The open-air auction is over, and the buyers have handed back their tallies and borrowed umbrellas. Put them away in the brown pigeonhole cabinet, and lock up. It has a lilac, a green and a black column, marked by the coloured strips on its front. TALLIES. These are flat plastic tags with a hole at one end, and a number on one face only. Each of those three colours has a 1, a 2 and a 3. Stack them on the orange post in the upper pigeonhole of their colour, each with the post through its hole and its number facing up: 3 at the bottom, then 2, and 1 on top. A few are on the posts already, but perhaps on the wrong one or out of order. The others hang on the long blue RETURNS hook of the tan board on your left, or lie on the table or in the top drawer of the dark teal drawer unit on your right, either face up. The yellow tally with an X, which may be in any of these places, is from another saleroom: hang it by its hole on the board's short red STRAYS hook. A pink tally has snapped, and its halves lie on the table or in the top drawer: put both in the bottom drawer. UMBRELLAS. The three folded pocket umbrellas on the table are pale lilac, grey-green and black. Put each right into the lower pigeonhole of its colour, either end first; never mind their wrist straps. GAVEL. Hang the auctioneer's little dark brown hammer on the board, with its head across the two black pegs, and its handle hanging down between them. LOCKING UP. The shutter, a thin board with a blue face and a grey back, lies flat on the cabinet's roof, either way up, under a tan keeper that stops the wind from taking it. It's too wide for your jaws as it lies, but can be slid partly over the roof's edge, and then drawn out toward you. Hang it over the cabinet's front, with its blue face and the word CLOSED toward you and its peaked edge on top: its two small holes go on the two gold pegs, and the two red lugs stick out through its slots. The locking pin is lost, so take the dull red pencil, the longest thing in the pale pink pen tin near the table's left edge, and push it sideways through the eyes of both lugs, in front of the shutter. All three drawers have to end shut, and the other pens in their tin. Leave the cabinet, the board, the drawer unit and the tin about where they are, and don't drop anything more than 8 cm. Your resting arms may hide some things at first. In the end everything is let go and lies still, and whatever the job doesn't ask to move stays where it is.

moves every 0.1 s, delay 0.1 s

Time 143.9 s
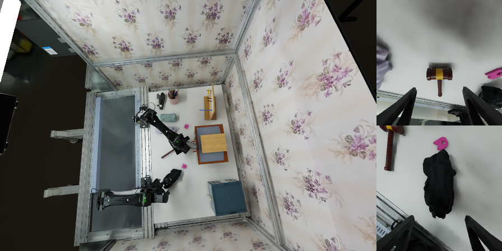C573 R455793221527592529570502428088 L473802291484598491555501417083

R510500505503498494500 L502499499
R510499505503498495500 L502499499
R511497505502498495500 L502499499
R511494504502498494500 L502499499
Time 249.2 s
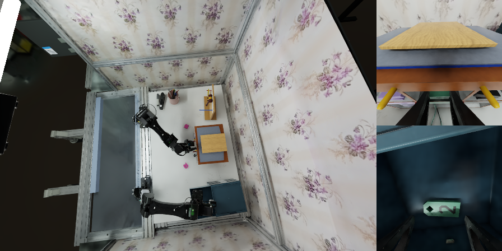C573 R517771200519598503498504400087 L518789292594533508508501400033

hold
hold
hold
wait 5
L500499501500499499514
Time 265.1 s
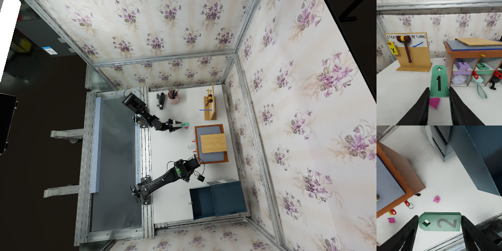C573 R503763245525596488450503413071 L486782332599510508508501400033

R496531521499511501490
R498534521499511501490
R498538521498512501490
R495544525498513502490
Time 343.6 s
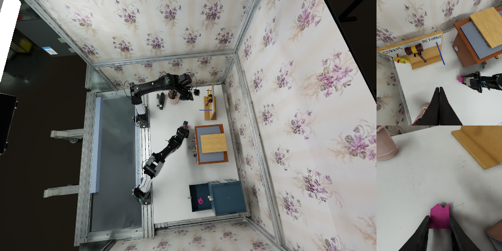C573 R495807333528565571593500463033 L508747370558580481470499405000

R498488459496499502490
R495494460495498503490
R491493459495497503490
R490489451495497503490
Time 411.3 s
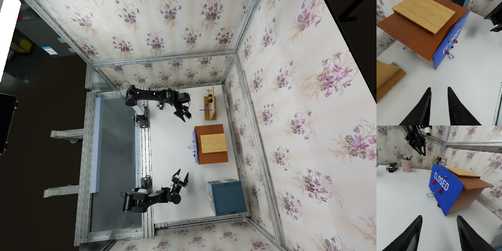C573 R492781246541511591590476462059 L495766340541573446427492433028

L484499542503482500500
L484499541503483500500
L482501541503483501500
L480502541503483501500
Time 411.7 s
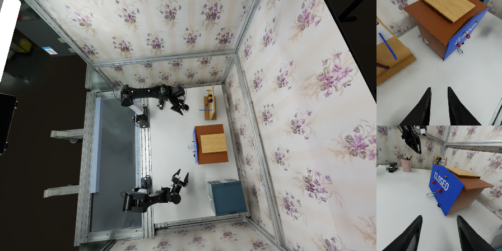C573 R492781246541511591590476462059 L490765353550575457441493420028

L480502540503483502500
L479503540503483502500
L479503540504483503500
L478504539503483503500
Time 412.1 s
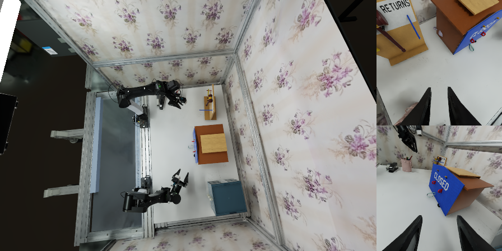C573 R492781246541511591590476462059 L485766367556577469457495410028

L478504539503483503500
L478504540503483503500
L478504538503484503500
L478504539503484503500
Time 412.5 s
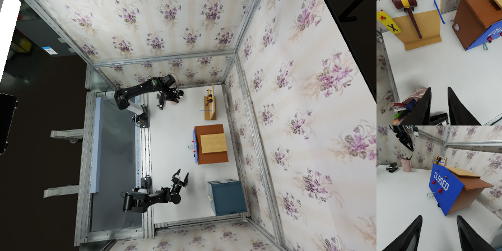C573 R492781246541511591590476462059 L480766381558579482475496403028

L478504538503483503500
L478504538504484503500
L479504536504484503500
L480504533503485502500
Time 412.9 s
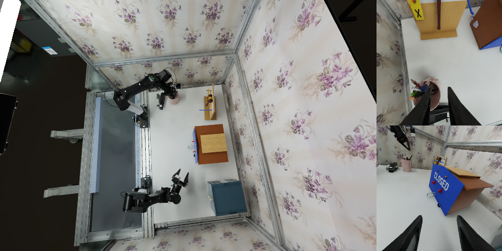C573 R492781246541511591590476462059 L475767393558581493491497400028

L483503529503487502500
L486502524503489502500
L490502517503492501500
L496505512502495501500
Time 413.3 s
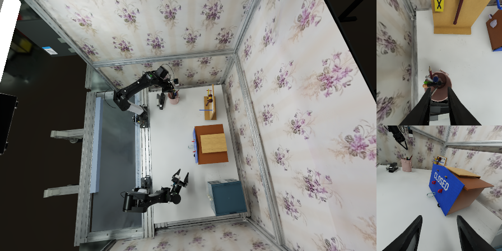C573 R492781246541511591590476462059 L470768402556583503506499400028

L501508509502497500500
L504510508
L505512507502498500500
L505512507
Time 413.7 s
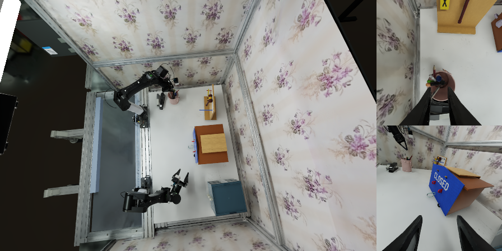C573 R492781246541511591590476462059 L470769404556583504508500400028

L505511507502498500500
L505511507
L504509506
L503507504
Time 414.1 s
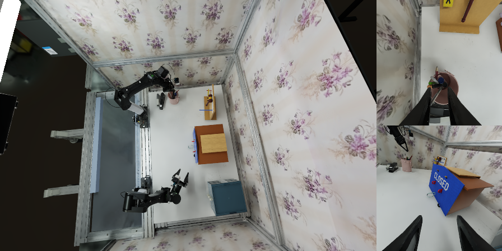C573 R492781246541511591590476462059 L471772405555583505510500400028

L502505503
L501504502
L501505501
L501505501
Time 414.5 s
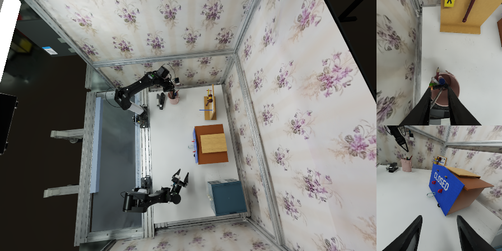C573 R492781246541511591590476462059 L471772406556583506510500401028

L501504501
hold
hold
hold
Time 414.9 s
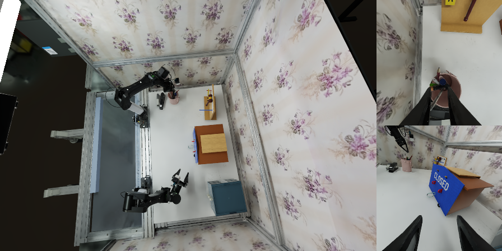C573 R492781246541511591590476462059 L471773406556583507510501401028

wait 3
L504504501
L508509502502501500500
L512512503503501500500
L512513504504501500500
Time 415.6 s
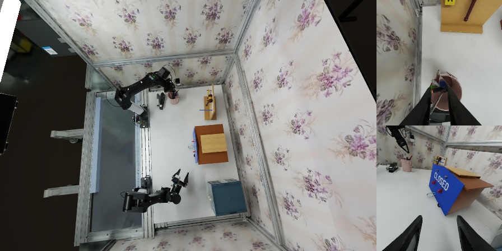C573 R492781246541511591590476462059 L473775406555583507509502400028

L510507505504500499500
L509505505503500499500
L508504505
L507506504
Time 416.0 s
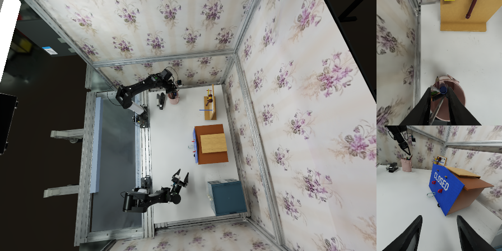C573 R492781246541511591590476462059 L476778407556583508508505400028

L506507504
L506507503
L507506503
L505504502
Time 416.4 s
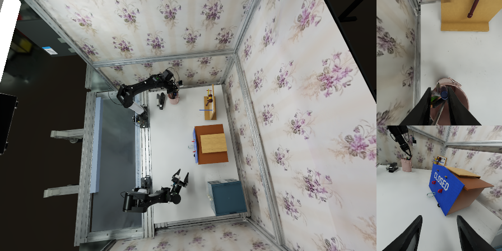C573 R492781246541511591590476462059 L477781407555583509508505400028

L503502502
L502500502
L501500502
hold
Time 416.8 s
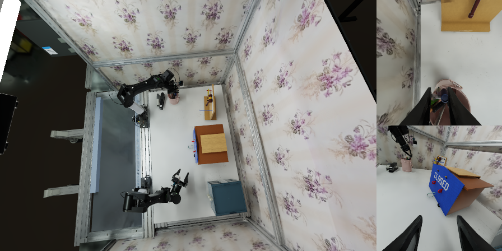C573 R492781246541511591590476462059 L478781407556583509508505400028

hold
L501501501
L501502501
L501502501500500500472
L501501500500500500472
L500500500500500500490
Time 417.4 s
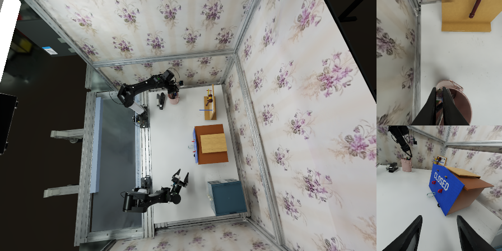C573 R492781246541511591590476462059 L478781408556582509508505401008

L500501499500500500495
L500501499500500500495
L500501499500500500495
hold
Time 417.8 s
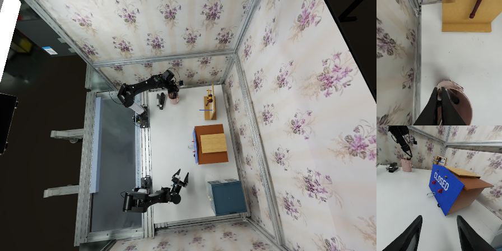C573 R492781246541511591590476462059 L479781408556582510509506401006

hold
hold
hold
R492498508495505496500 L501492497
R483496516490509491500 L503483496
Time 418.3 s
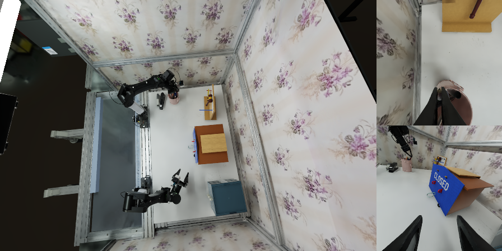C573 R492781246542512590589476461059 L479781408556582510509506401006

R475495522485513487495 L507471495
R475497521484516486495 L511460495
R481505516483520488493 L514451497
R484511513483522491500 L514452497
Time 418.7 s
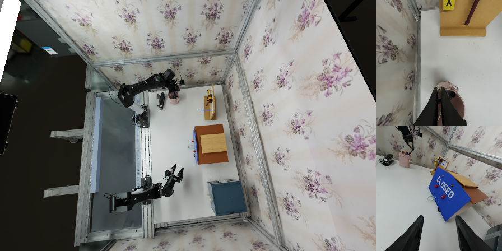C573 R481775257551514585579454460053 L483772406558581510507507400006

R494515503486520495500 L507468497498498502495
R497516500486521496500 L506470497498498503495
R497518499486522495500 L506469496498498504495
R492515502487518494500 L508468497499499503495
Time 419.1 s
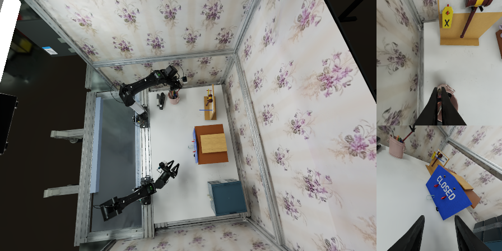C573 R475776263562519576570443458051 L487762405557582509508506400006

R493513499487519492493 L510463497
R496512497487521491493 L509463497
R495511498488520491500 L509465498499498502495
R492512500487522489500 L509465493498497503495
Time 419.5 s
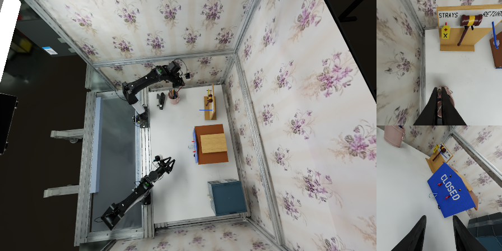C573 R469780269569524568562432461045 L493750405558581510507507401006

R492510501486524486500 L507467488496497505495
R490504504488523484494 L502484477494494508495
R496494502493523482494 L494504468491491511495
R499484503498522482500 L486521463489488514495
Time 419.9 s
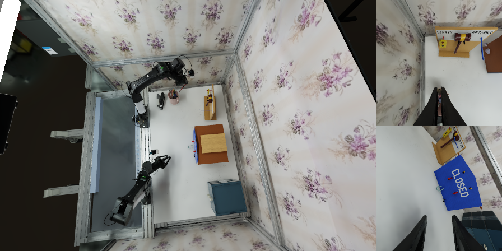C573 R462790273579531553550418473039 L498743398555583508509503401006

R497483505500520483500 L486524463489486514495
R494486506500519484500 L486523465490485513495
R492491506499518485500 L487520466490485511495
R491494506497517486493 L487518466491485511495
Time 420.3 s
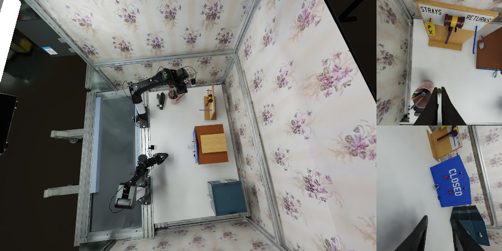C573 R458791278589522541534409476039 L496752385542591503519494402006

R491496506497517487493 L487517466491484511495
R490498506497516488500 L488516466491484510495
R501501502497514490500 L488519466491484511495
R512502498498511493500 L488521466491484512495
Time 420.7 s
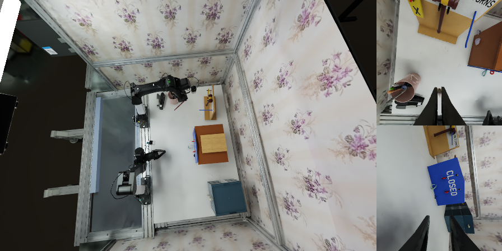C573 R454792283594515531522405478033 L495758373534594499529488405006

R520501497499509494500 L489521466491485512495
R516495498502506496500 L490523465490485513495
R508492500504504497500 L490524465490485514495
R502490501505502498500 L490524464490485514495
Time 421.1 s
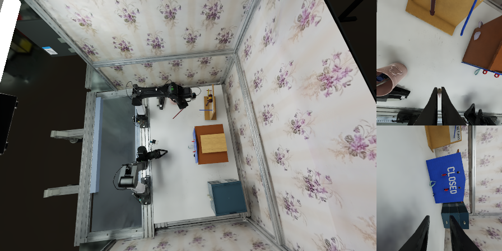C573 R458794283596512524516403482033 L493766360523597493543484411006

R501492500504502499500 L490523462489485513495
R501494499503502499500 L489523461489485513495
R501494499503502499500 L491522461489486513495
R501495498503502499500 L493522461488486513495
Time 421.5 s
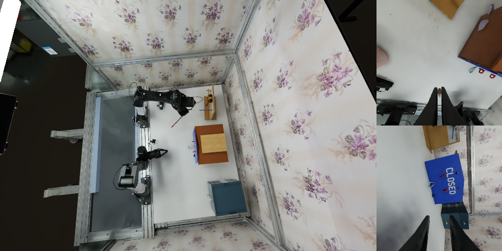C573 R458793283596511524516403481033 L491772349514598487554482418006

R501495499503502499500 L494522461488486513495
R501496499 L493522460488486513495
R500498499 L493521459489486513495
L493520459489486513495
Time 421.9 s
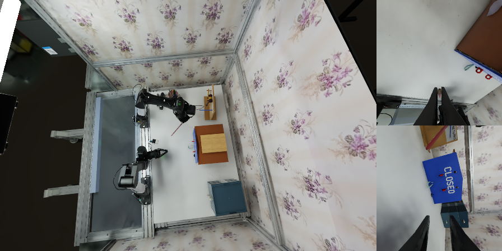C573 R459792283597510523515403479033 L490780336505597478565480426006

L493519462489486512495
L494513473491489510495
L495511477492490509495
L496508480493492508495
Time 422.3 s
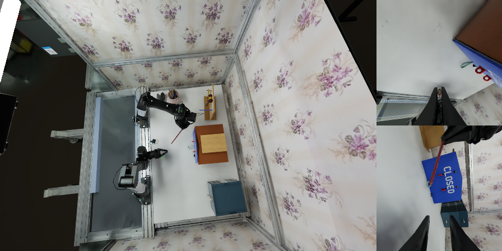C573 R459792283597510523515403478033 L489787324499595469574480436006

L495509480494493508495
L494509482495494508495
L494507486496495508495
L495506489496495507495
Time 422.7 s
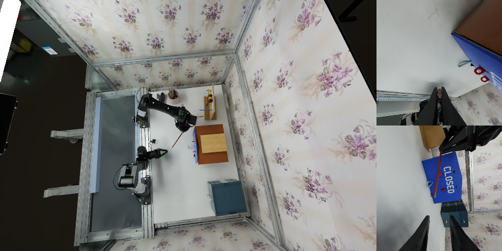C573 R459792283597510523515403478033 L488789319497593464578480441006

L495505491497496507495
L494505491497497506495
L493505491497497506495
L493505491497497506495
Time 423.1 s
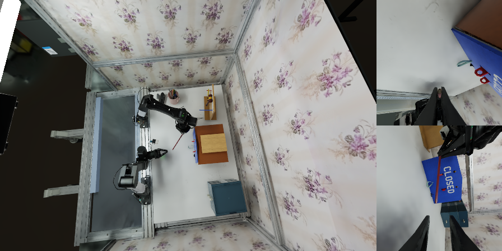C573 R459792283597510523515403478033 L488791316496592462581480444006

L494503494498498506495
L495502497498498505495
L495501499499499505495
L495500499499499504495
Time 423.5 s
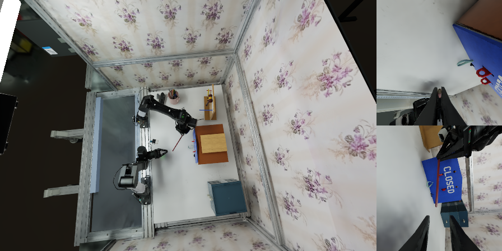C573 R459792283597510523515404478033 L488792315496592461582481446006

L494500500499500504495
L494500500499500504495
L494500500500500504495
L495500501500500504495
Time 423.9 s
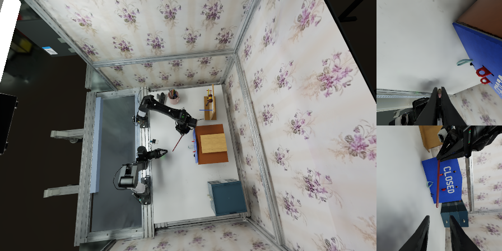C573 R459792283597509523515404478033 L488792314495591460582481446006

L497499501
L499497501
L502496500
L503496500
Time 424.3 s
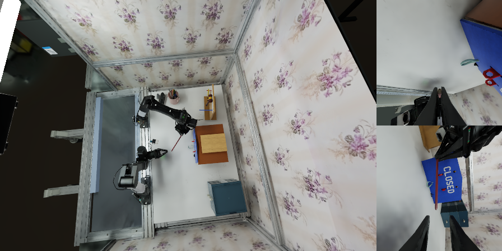C573 R459792283597509523515404478033 L486792314491591460583485446006

L503497500
L502499500
hold
hold
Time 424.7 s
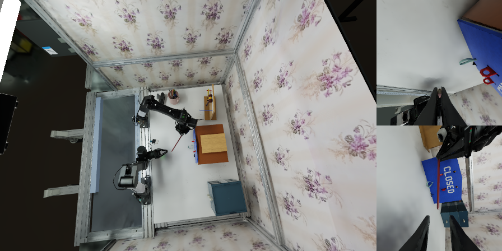C573 R459792283597509523515404478033 L487792314492591460583484446006

hold
R508502502
R515503504
R515504504
R514507505498498500500
R511506507498497499500
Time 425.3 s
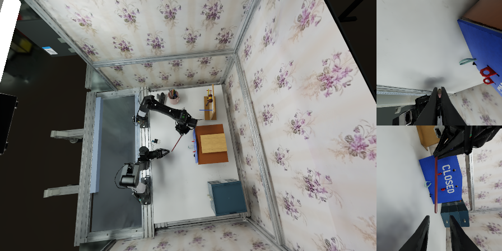C573 R463792282597509521514404476033 L487792314492591460583484446006

R511506507498497499500
R509506506498497500500
R507504507499497500500
R508504507
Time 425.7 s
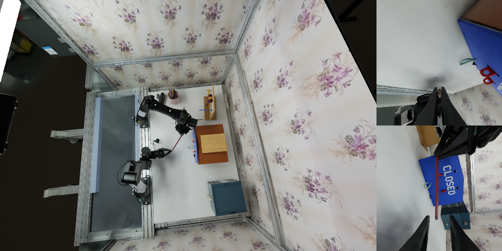C573 R466792283597509522514404476033 L487792314492591460583484446006

R509505507
R509506507
R507504507
R504503508
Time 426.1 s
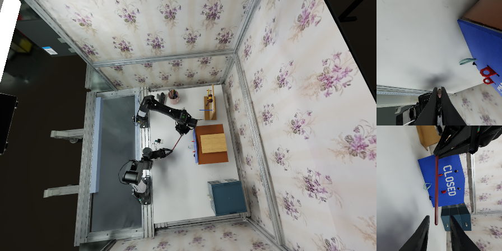C573 R468793283597509522514404476033 L487792314492591460583484446006

R503503507
R502504506
R502504505
R501504505
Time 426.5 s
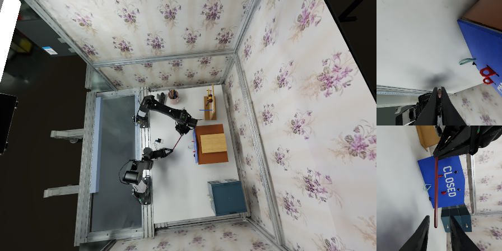C573 R469793284597509523514404476033 L487792314492591460583484446006

R501504505
R501503504
R501502503
hold
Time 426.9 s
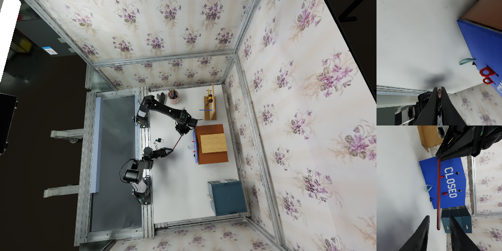C573 R469794285597509524515404477033 L487792314492591460583484446006

hold
hold
hold
hold
R500500499500500500467
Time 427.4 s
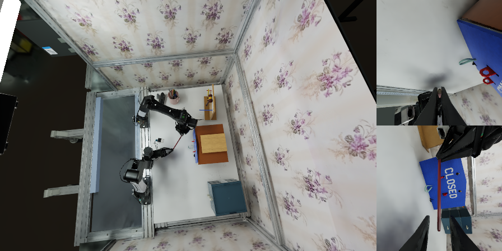C573 R469794285597509524515404477033 L487792314492591460583484446006

R500500499500500500467
R500500499500500500487
R500500499500500500495
R500500499500500500495
